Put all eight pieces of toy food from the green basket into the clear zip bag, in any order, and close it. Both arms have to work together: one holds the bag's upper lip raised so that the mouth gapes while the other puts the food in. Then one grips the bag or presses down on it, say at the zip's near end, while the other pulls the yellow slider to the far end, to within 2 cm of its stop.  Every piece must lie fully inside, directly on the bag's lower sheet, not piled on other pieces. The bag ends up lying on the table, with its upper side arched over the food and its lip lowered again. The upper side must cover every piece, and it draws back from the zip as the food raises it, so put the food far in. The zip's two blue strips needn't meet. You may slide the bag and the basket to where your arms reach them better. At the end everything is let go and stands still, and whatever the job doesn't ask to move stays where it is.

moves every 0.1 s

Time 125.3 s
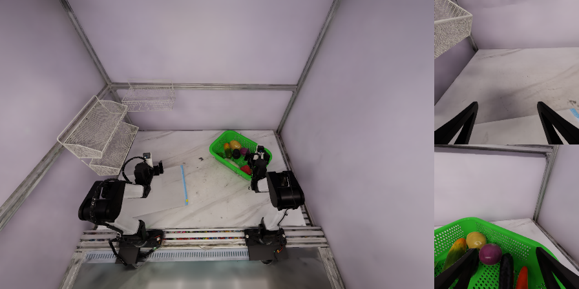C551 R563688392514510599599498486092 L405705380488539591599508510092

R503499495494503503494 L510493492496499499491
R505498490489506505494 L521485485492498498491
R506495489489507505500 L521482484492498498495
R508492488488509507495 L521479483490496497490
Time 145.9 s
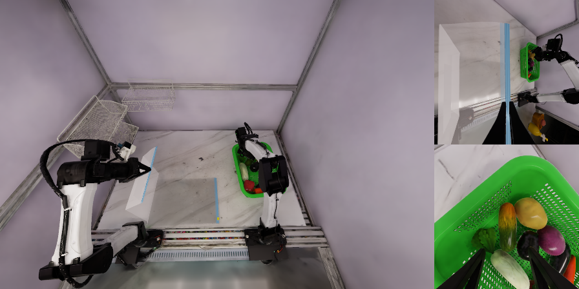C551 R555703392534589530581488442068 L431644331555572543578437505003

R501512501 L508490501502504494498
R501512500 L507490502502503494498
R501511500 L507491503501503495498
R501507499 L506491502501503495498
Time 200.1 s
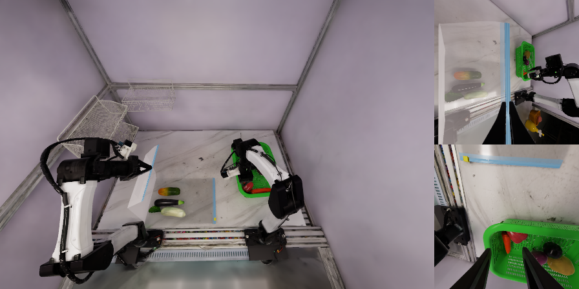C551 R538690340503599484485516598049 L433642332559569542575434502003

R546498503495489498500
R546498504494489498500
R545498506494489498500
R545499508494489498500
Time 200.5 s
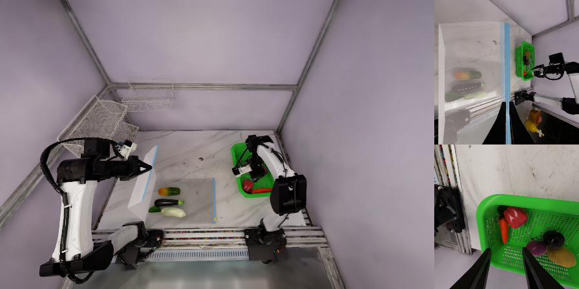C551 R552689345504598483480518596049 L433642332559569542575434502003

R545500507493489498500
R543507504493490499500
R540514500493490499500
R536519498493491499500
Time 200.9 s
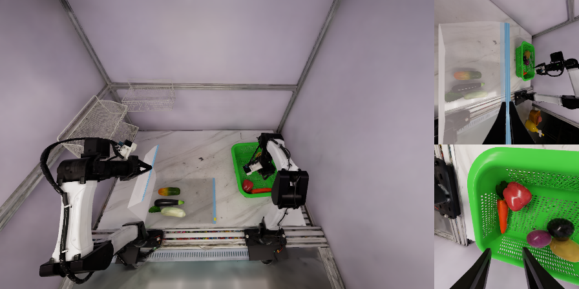C551 R566691349506598480475521595049 L433642332559569542575434502003

R523515497495492499500
R513520494496494499500
R505522490497495500500
R503524489497497500500
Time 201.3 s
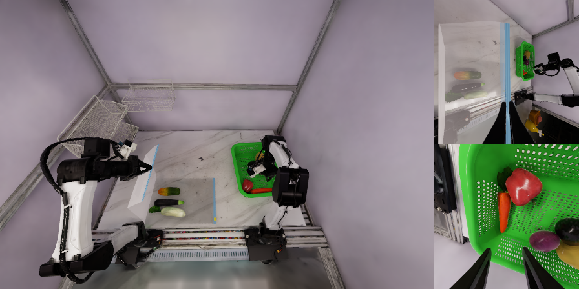C551 R570697348507597477471524593049 L433642332559569542575434502003

R503520491
R504515493
R504513493
R503511493
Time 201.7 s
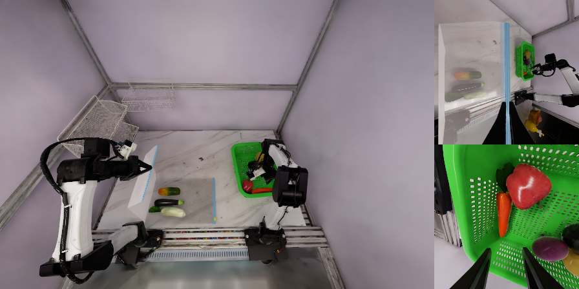C551 R570702348507597477470524592049 L433642332559569542575434502003

R503510492
R503510492
R503510491
R502506492
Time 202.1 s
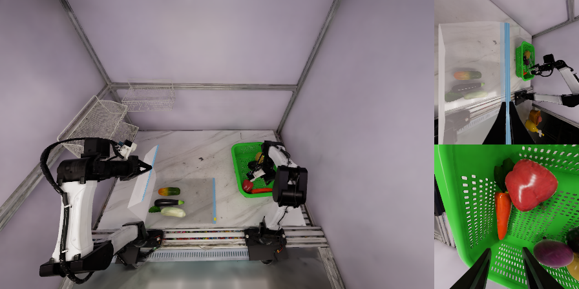C551 R571705347507597478470523592049 L433642332559569542575434502003

R502503492
R502501492
R502501491
R501501491
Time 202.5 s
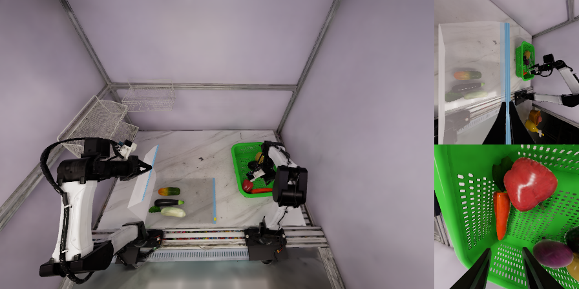C551 R571705348507597478470523593049 L433642332559569542575434502003

R502501491
R501500492
R501498495
R501497497
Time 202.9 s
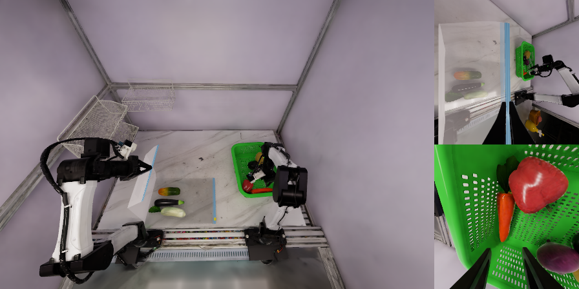C551 R571706346507597477470524592049 L433642332559569542575434502003

R500497498
R500498498
R500499498
R500500498
R500500498
R500500498
hold
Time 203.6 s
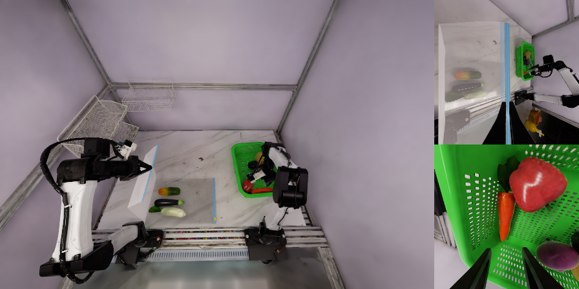C551 R571705346507597477469524592049 L433642332559569542575434502003

hold
hold
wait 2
R497501497502504505500
R494502495504508509500
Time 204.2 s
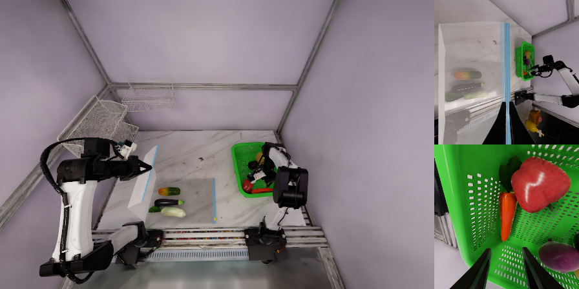C551 R571705344506597476471525592049 L433642332559569542575434502003

R491505493507512513500
R487507497510514515500
R487516502510510512500
R488524506508507509500
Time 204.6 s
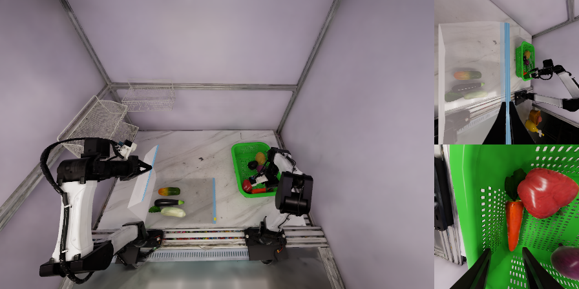C551 R570708339494598479478519596049 L433642332559569542575434502003

R490520511507504506500
R492520513506503504500
R494519512505503503500
R494521509504503502500
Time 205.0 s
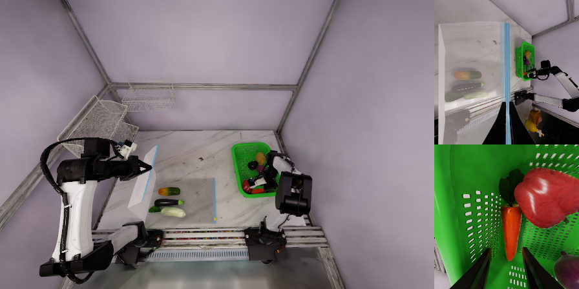C551 R569713339491598482479516596049 L433642332559569542575434502003

R494517509503503502500
R494516509503502502500
R494515508502502502500
R494517507502502502500
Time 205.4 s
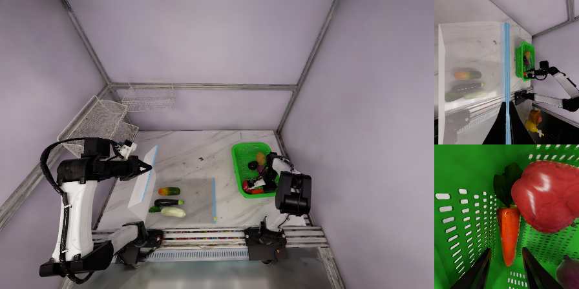C551 R569716339492598484480514597049 L433642332559569542575434502003

R494517506501502503500
R493516505501502503500
R493516504501502503500
R493513504
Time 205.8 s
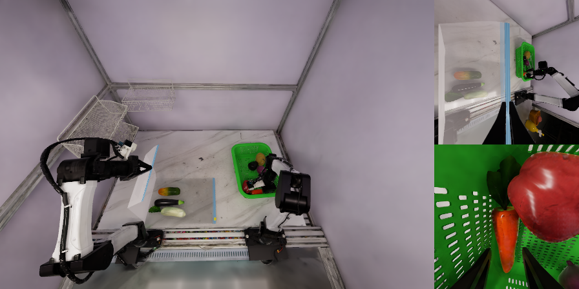C551 R569719339491598485480513597049 L433642332559569542575434502003

R494511504500501502493
R494508505500501502493
R494507505500501502486
R494507506500502502486
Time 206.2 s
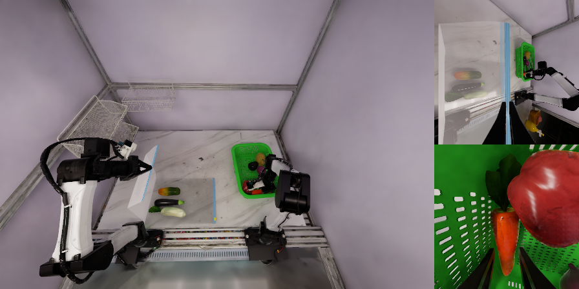C551 R568720339491598484480514597034 L433642332559569542575434502003

R495507506500502502486
R495505506501502502486
R496504505501501502486
R496503505502501502486
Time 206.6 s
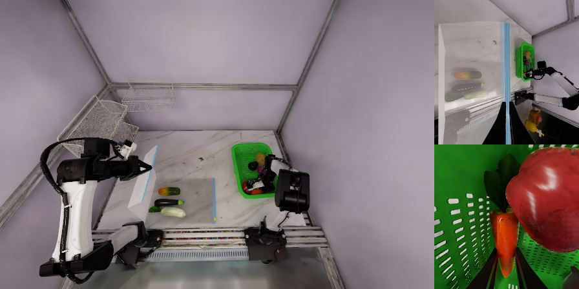C551 R568721339491598483481515597026 L433642332559569542575434502003

R496503505502501502486
R496503505502501502493
R497503505502500502493
R497503505502500502493
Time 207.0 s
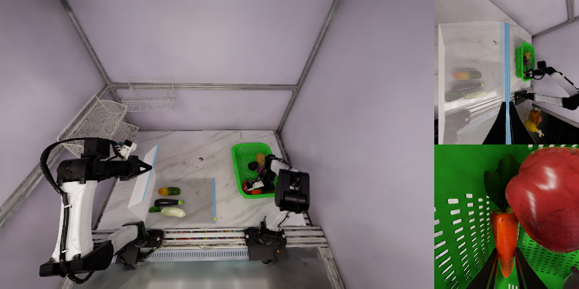C551 R568721339491598483481515597026 L433642332559569542575434502003

R497503505
R497503505
R497503505
R497503505
R497503505
R497503505
R497503505
R497503505
R497503505
R497503505
R497503505
R497503505
R497490505
R497477505
R497456505
R499438502
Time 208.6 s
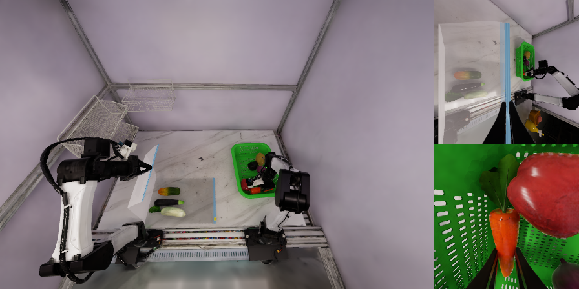C551 R567716342489598486481512597026 L433642332559569542575434502003

R499423496
R499417488
R489421482496500500490
R478428479494500501490
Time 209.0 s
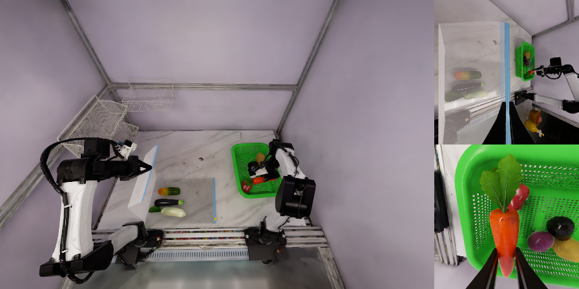C551 R566694346489599491481507598026 L433642332559569542575434502003

R465450479494500501490
R459469480495502502490
R457484482495503502490
R471488487497504501490
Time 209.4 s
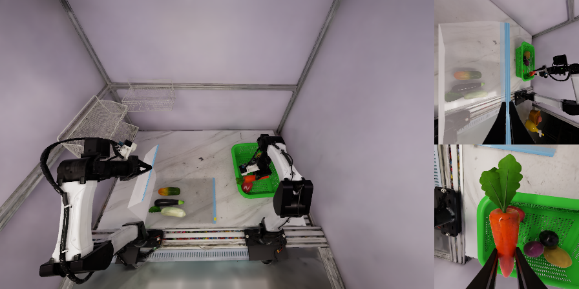C551 R552686344487598486477511597026 L433642332559569542575434502003

R472488493500505501490
R469488496501505501490
R462489499502505501490
R470490500502504501490
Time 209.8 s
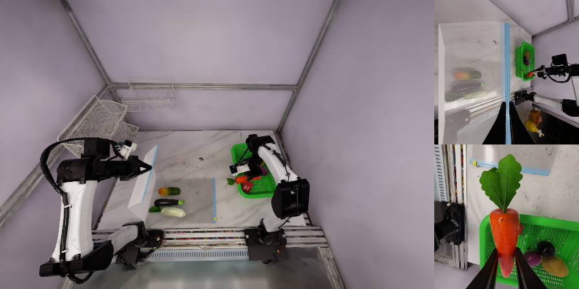C551 R540685343486598485478512597026 L433642332559569542575434502003

R470492504503505501490
R468493506503505501490
R461493508504504501490
R469493506503503502490
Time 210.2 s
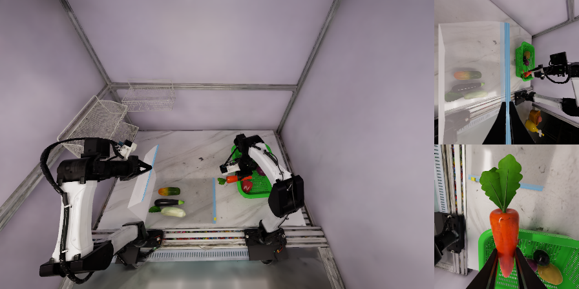C551 R528685343486598485479511597026 L433642332559569542575434502003

R470493507503504502490
R468494508503505502490
R460494509504504502490
R468494507504503503490
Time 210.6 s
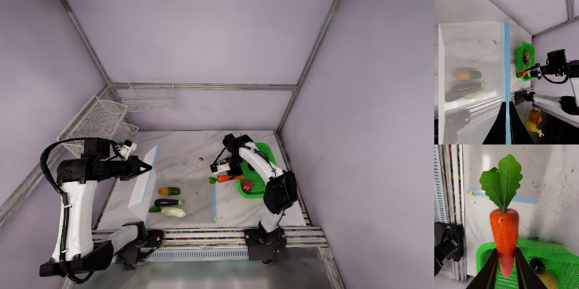C551 R517686344485598486480511597026 L433642332559569542575434502003

R469495508504504503490
R467496509504504503490
R459498511505504503490
R467497508504502503490
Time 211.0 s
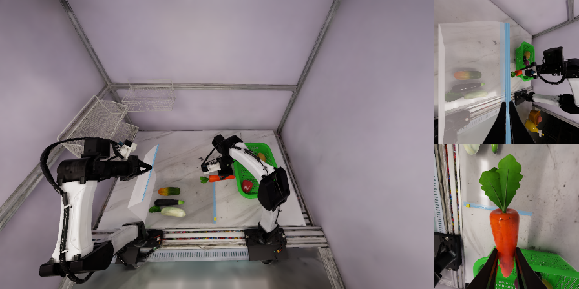C551 R506688345484598487481510598026 L433642332559569542575434502003

R468499508504503503490
R466499510505504504490
R459501512505504504490
R466499509505502504490
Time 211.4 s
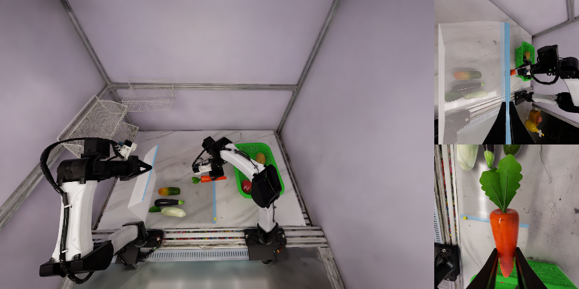C551 R495691346483598488483509598026 L433642332559569542575434502003

R466499510505502504490
R465499511505503504490
R458500513505503505490
R467499511505502504490
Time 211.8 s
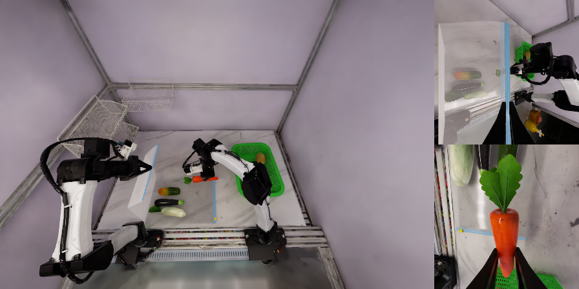C551 R483695347481598489484508598026 L433642332559569542575434502003

R467500510504502504490
R465499511505503504490
R458500513505503504490
R467499509504502504490
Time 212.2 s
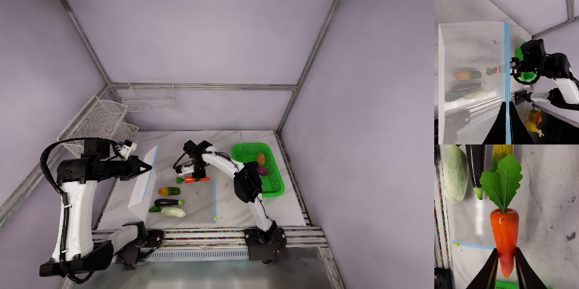C551 R472698348479597490484507599026 L433642332559569542575434502003

R468499509504502503490
R467499511505503503490
R459499513505503504490
R470499509504502503490
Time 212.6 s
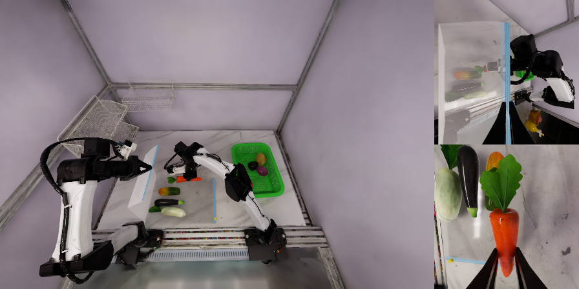C551 R460702350476597492485505599026 L433642332559569542575434502003

R473504507504502501490
R474507508504502501490
R468509511505502502490
R477507509504502501490
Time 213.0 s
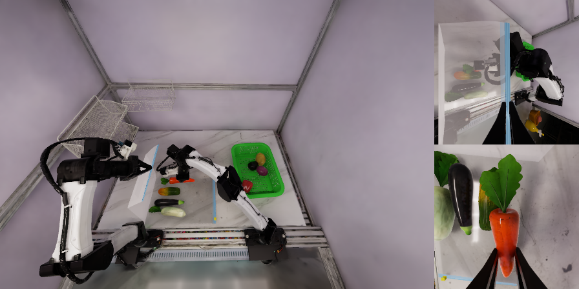C551 R450707350475596492486504599026 L433642332559569542575434502003

R487510507504502500490
R495510507504502500490
R496509509505502501490
R494510510505501501490
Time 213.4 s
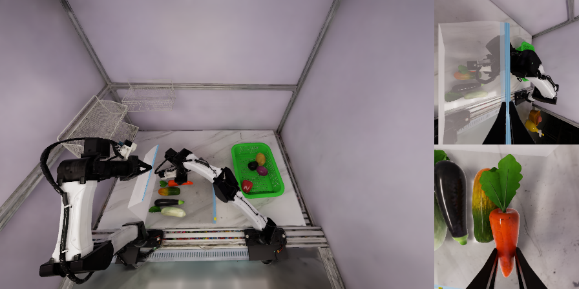C551 R448714349477597491487506599026 L433642332559569542575434502003

R493503511506500502490
R494502511506500502490
R496502511506500502490
R497504509505500501490
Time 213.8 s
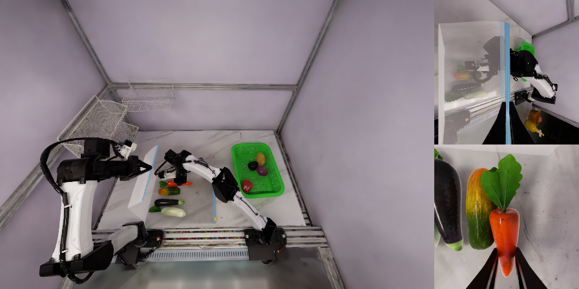C551 R446716350476597492487505599026 L433642332559569542575434502003

R499505509505500501490
R499504508505500501490
R500505508504500501490
R500500508505500501490
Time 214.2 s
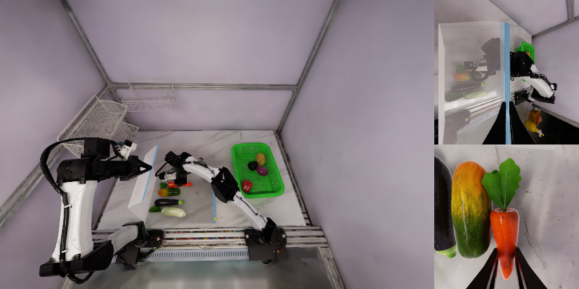C551 R446720350475597492487505599025 L433642332559569542575434502003

R500497508504500501514
R501495508504501500512
R502493507504501500508
R502493507504500500500
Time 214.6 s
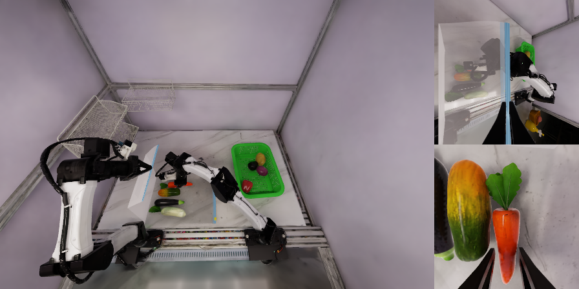C551 R446721350475597492487505599037 L433642332559569542575434502003

R502493507504500500500
R501492507504500501500
R500492506503500501500
R500492505503500501500
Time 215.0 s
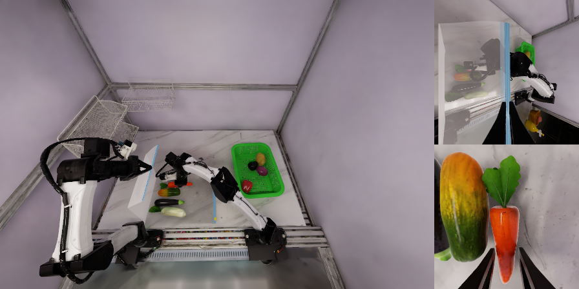C551 R447721350477597494488503599037 L433642332559569542575434502003

R499491505502500502500
R498491503
R498491502
R497491501
R497491501
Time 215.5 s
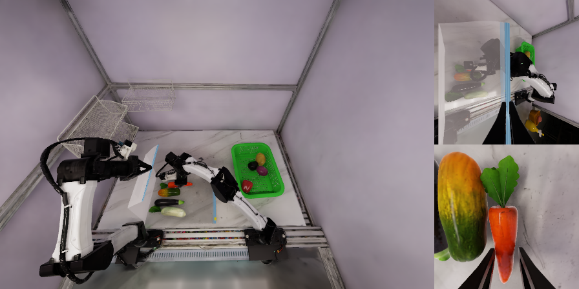C551 R447721351477597495487503599037 L433642332559569542575434502003

R498492501
R498494501
R498496501
R499498500
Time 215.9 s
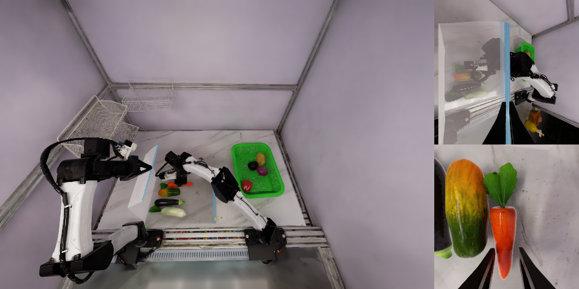C551 R446719351476597495487502599037 L433642332559569542575434502003

hold
hold
R505480501
R511461502
R527447504500506499506
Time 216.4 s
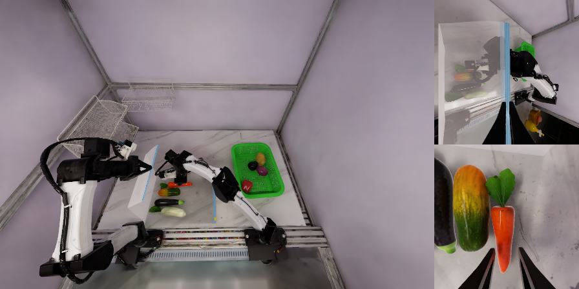C551 R447714352474597496487501599038 L433642332559569542575434502003

R542441505500511497506
R558448505498516494512
R566461506497520491508
R565483506495521489513
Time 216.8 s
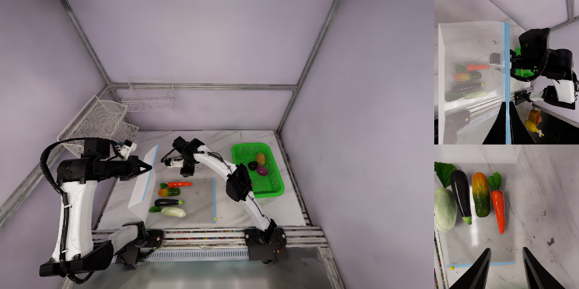C551 R461692355472596502500498600052 L433642332559569542575434502003

R559498506495519489509
R554505506495518489505
R539508503495513491500
R538508505496513492509
